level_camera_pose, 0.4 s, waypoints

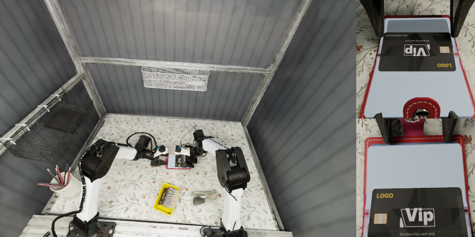R 58 816 448, -58 82 2, 4 0 100, 85. L -52 827 453, 88 47 -1, -1 1 -100, 55. Camera 843, 2 71 70, 100 -3 0
R515704362442582502504500600085 L487707363588547499499501400055

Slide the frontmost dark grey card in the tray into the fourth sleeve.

R513704362439580501503501600082 L486709363587550500500499400056
